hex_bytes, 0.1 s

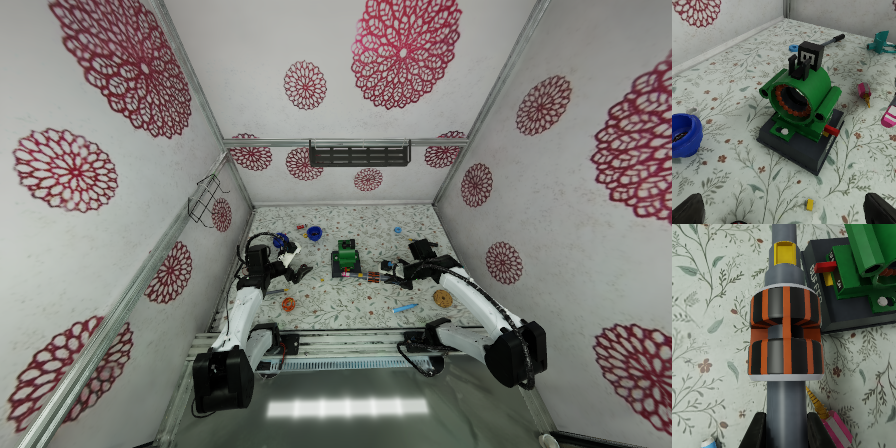R 205 736 340, -62 77 14, 12 -9 99, 22. L -131 691 397, 76 37 54, 58 0 -82, 93. Camera 878, 0 76 65, 100 0 0

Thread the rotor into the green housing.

75F8F77438087FA809FFF800800800800800800000
